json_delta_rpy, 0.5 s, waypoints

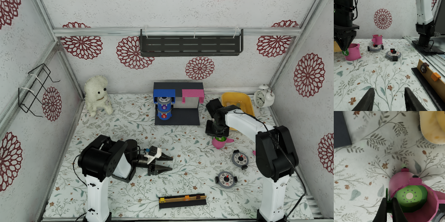R 413 -182 67, 25 -6 -97, -23 -97 -1, 11. L 251 45 86, -10 -99 -7, -100 10 1, 41. Camera -124 62 897, 64 -1 -77, -2 -100 0

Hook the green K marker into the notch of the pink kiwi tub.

{"right": {"position": {"x": 0.1, "y": -1.0, "z": -8.1}, "rotation": {"roll": -0.6, "pitch": 0.8, "yaw": -0.5}, "grip": 0.00}, "left": {"position": {"x": 0.1, "y": 0.0, "z": 0.0}, "grip": 0.44}}
